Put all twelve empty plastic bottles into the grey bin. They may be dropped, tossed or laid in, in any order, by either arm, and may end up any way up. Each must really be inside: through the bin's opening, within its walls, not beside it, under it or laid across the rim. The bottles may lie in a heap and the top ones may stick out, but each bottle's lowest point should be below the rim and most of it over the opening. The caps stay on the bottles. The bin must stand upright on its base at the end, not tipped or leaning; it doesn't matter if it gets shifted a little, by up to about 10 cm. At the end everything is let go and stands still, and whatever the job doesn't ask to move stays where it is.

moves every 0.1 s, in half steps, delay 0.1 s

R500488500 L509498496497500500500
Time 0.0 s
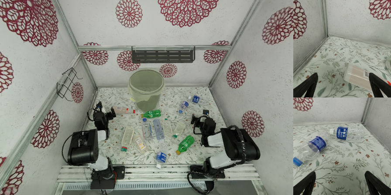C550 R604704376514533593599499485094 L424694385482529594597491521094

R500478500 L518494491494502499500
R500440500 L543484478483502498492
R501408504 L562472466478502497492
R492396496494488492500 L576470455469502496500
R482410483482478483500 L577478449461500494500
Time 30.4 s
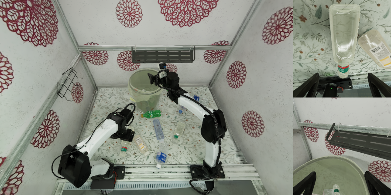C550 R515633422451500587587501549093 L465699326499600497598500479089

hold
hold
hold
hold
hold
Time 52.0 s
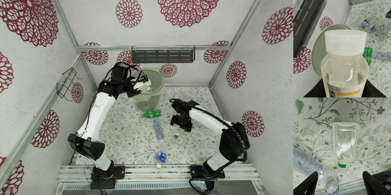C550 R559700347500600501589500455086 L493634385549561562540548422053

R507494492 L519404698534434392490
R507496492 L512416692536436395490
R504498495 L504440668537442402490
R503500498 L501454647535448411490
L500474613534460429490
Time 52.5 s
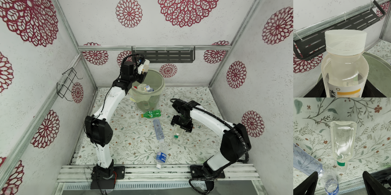C550 R559699346501600500589500454086 L498633421544529585584520450053

L500484590532470443490
L502488556528482461490
L504490535525490474490
L502476516521494482490
L502464506521496484490
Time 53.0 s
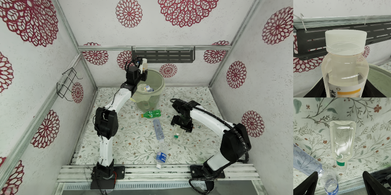C550 R559699345501600500589499454086 L498641436535515592593504464053

L500458503518496487540
L500462500516496488540
L500466500513496490535
L500470500511496492500
L500476500510496493500
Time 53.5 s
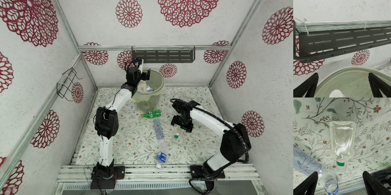C550 R559699346501600500589499454086 L499639437535509593594502465093

L500482500506498495500
L500490500
hold
hold
hold
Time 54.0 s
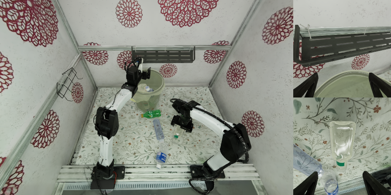C550 R559699346501600500589499454086 L499636437534505594594501466093

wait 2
R505532504 L494488485
R510562507 L489472468
R510584507 L473438425497500502500
R501586512 L461392384497502502500
R490578517505498504500 L456368348486502505500
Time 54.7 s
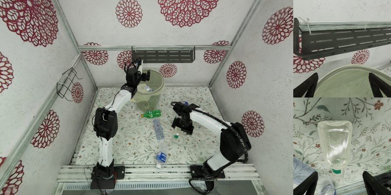C550 R562709344502600498588497453086 L496637431534511593594501466093

R489572518505498504500 L459372333477504510500
R489556518505498504500 L472434343458508517500
R490546517505498504500 L482496363440508523500
R492528513 L487542382429508529500
R494518509 L489568386423508531500
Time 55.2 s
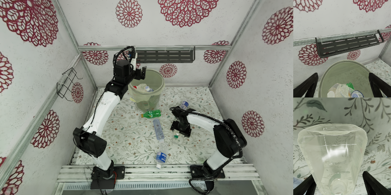C550 R562719345501600500588499453086 L491613403535526590593502463093

R495512506 L488568401433508528500
R497512502 L489566423444506522500
R498512501 L491568452458504517500
R499510498 L496556471468502511500
R499508498 L498536481480502507500
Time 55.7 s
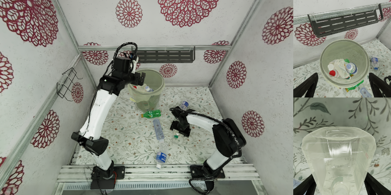C550 R561720346501600501588500453086 L489619391533553578592502461093

L501516484490502503500
L500504487
L502498489
L501496492
L501494494
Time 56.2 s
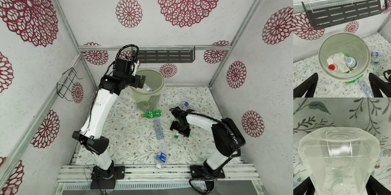C550 R561720346501600501589500453086 L489622390532557576592502460093

L503498498
hold
hold
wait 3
R500500500500500500460 L503516490499506508500
R502500499500500500460 L506534478498510517500
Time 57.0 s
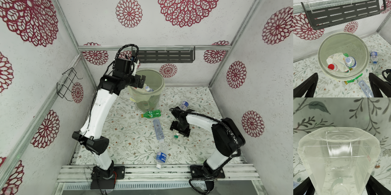C550 R561720346501600501589500453076 L489621389532557575592501460093

R500500500500500500460 L514578449497524540460
R500498500500500500460 L517600422501536557460
R500480500500500500460 L519612406506546571472
R500460500500500500460 L516612408512550576492
R500408500 L510622417515552579500
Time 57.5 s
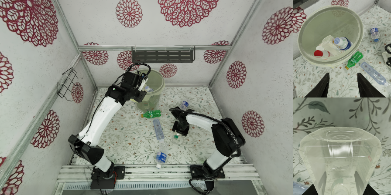C550 R561720346501600500589499453054 L495644374530572562578520440049

R497358502 L507632427515552579500
R492316513510498503490 L502642446515550576500
R494302509512496503490 L501646462516548571500
R490312517521488502490 L494642502516538558500
R489324528533482500490 L490634537517528542500
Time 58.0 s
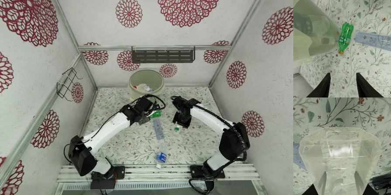C550 R558694352498600507589505455054 L498677356514584553534546418047

R481332547546476501490 L492598559518516524500
R470334563556472501490 L491572564514508512500
R462336579562468503490 L491526552515502504500
R457342592567468502490 L495502536513502500500
R451354605568468501490 L494498519510502503500
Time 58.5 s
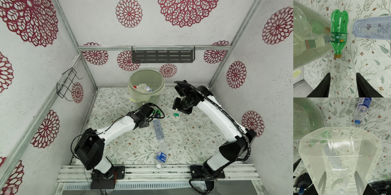C550 R551661364490593536594521472054 L498694362509583555520553417047

R444356615571468501490 L488504511505500506500
R434352625578466504490 L486508508502498506500
R429344631582464506490 L485508506502498506500
R422346639588464507490 L484510505502498506500
R417344645590464507490 L487508502
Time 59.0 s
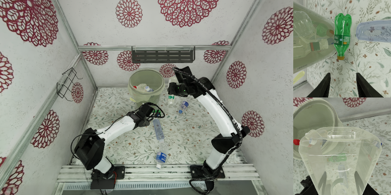C550 R540638385478572566596527502054 L498694364510581557519555419047

R411364655594464505490 L494504502
R406374661596464505490
R411406655592466503490
R415424647588468501490
R427444623578474501490
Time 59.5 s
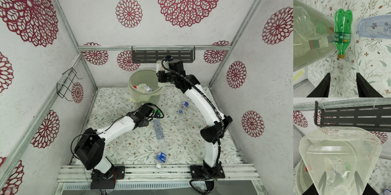C550 R523629413463541583593516533054 L497694364508581558519556419047

R437462603571478501490
R452478576558482504490
R463490560546488505490
R477490542536492508490
R483488530528494511490
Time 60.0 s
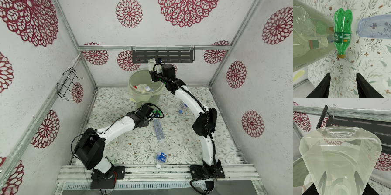C550 R513638431455523586589502546054 L497695364508581558519556419047

R490470517524496512490
R494454512522498513490
R499446508521498512540
R500450507518498511540
R499456506517498510533
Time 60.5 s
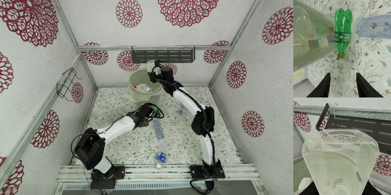C550 R511641433454518587588500547091 L497695364508581558519556419047

R501462504514498509500
R501468504513498508500
R501478502508498504500
R500486500
R499492498
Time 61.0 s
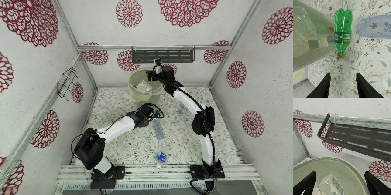C550 R511637434453511587588501548093 L497695364508581558519556419047

R499494498
R499496498
R499496498
R500496500
hold
hold
R500496500
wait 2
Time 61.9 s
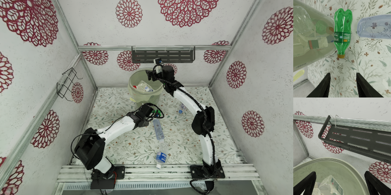C550 R511635434452510587588500548093 L497695364508581558519556419047

R500504500
R500506500
R500506500
R500504500
hold
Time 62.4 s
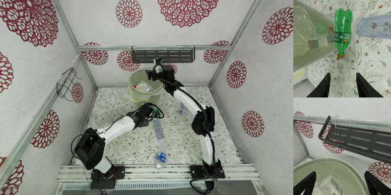C550 R511635434452510587588500548093 L497695364508581558519556419047

hold
R506490488 L493504510500506500493
R512478476 L486508521500512500493
R529448443 L486538541499512498500
R546414408497500500500 L489570551497510500500
R557378369493498498500 L497600555497508500500
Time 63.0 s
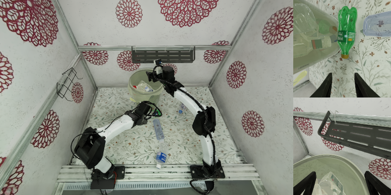C550 R513638430453517587588500548093 L494697370510581558517556419041

R558354348490496497500 L498610554497508500500
R544392342476492488500 L501592554500506497500
R531454349462490479500 L502574556504504495500
R511512364450488470500 L504554545506504495500
R503548370444486465500 L504540535506504495500
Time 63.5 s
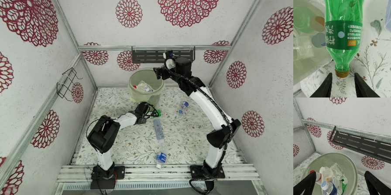C550 R522612406451522585587500550093 L493716379508583555515554417041

R505554394450488470500 L506518521505504494500
R507552420459492476500 L504508512504504495500
R504558455470496480500 L502504503
R499556476476496485500 L500506500
R496542488486498491500 L498508497
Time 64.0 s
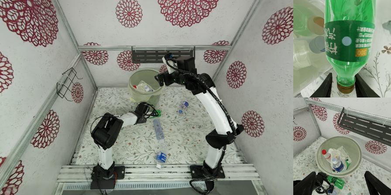C550 R523616391452546574584500554093 L494719383511581558515556419041

R496522491492498496500 L498508497
R496510491 L496508495
R494508492 L496508495
R494506492 L495510494
R495506494 L496508495
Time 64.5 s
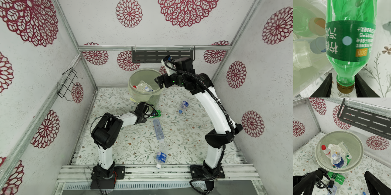C550 R523618390452549573584500555093 L494719383512581557515556418041

R499504496 L498506497
hold
R500494497
R502490496
R502490496
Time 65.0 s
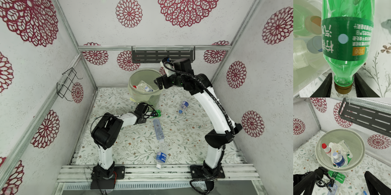C550 R522620390452551572583500555093 L493720383512581557515555418041

R502490496
R502490496
R516506501494506499500 L499500498498500501460
R529522506487512500500 L499500498500500500460
R564564515467528500492 L500500500500500500472
R592602523450542497492 L498500501500498500472
R622636533436556498495 L499482488500498500472
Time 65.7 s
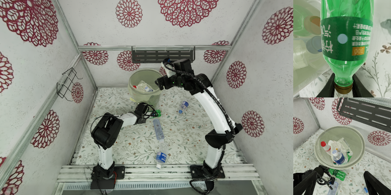C550 R527626391457558569587506549086 L493720383512581557514555418029

R632656533428564497500 L500466477
R626676535423566498500 L502438459
R622692536422566499500 L503412445
R621694531421566502500 L511386434
R622688526425568504500 L509380428
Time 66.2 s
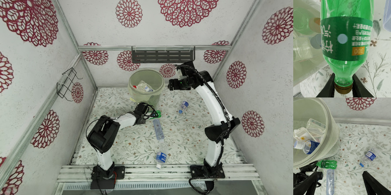C550 R553653398482584552598518506085 L494711376513582556513555417029

R618680524429568509500 L505366421502496496490
R614678519431568512500 L506352418502496493490
R608672517437566513500 L516322438511496474490
R604662515441564515500 L525302456518496457490
R579622508456552511500 L531298484521494439490
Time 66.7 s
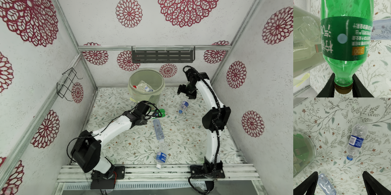C550 R577686404492597521590516459085 L497683364521577561518558420029

R557590502466540511500 L542300503523496428490
R528550491478524507500 L548306537523496418490
R511526492485514504500 L548306564525492411490
R503520488487508502500 L548304597527488407490
R504520489488506501500 L552308616528486404490
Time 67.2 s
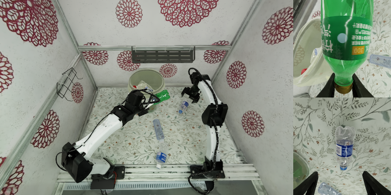C550 R584695406490599514581516444085 L503654371543556570544555429029

R506524488487504500500 L550322633528484404490
R508526487487504500500 L545328639527484402490
R507524490489504498500 L539334638528484404490
R506518491492502499500 L533338633530484407490
R504508495 L529364621529484413490
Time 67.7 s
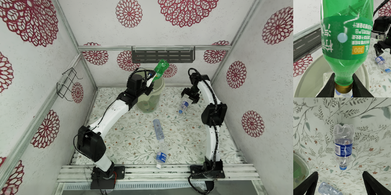C550 R584698405490599509580514442085 L513632403552520583578527444029

L524386612530486420490
L519430591525488436490
L511464574521488449490
L502482546518492464490
L499482526518494474490
